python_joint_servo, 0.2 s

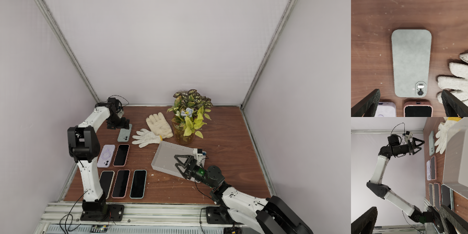R joints 38 59 3 55 -21 91, 198 -64 182, 50 87 -2, -1 -1 -100, 87. L joints 1 126 108 -61 1 1, 473 316 82, 18 0 -98, 0 -100 1, 87. Camera -111 -77 880, 65 3 -76, 2 -100 -2
right.servo_j([0.670, 1.026, 0.059, 0.953, -0.370, 1.580])
right.gripper.move(0.087)
left.servo_j([0.015, 2.198, 1.883, -1.070, 0.012, 0.014])
left.gripper.move(0.087)

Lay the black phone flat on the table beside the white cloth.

left.servo_j([0.015, 2.174, 1.904, -1.100, 0.013, 0.014])
